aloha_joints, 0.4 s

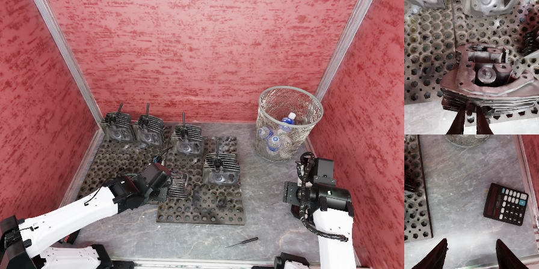R joints -11 53 59 -67 -2 -2, 214 -344 205, 48 -8 -88, -17 -99 0, 55. L joints -46 70 54 -43 -22 -34, 252 131 159, 59 -8 -80, -12 -99 1, 11. Camera -134 -41 882, 67 2 -74, 3 -100 0
[-0.802, 1.226, 0.945, -0.755, -0.380, -0.590, 0.12, -0.190, 0.932, 1.032, -1.161, -0.026, -0.028, 0.61]

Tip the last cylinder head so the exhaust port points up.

[-0.569, 1.657, 1.525, -1.088, -0.151, -0.418, 0.00, -0.190, 0.932, 1.032, -1.161, -0.026, -0.028, 0.62]
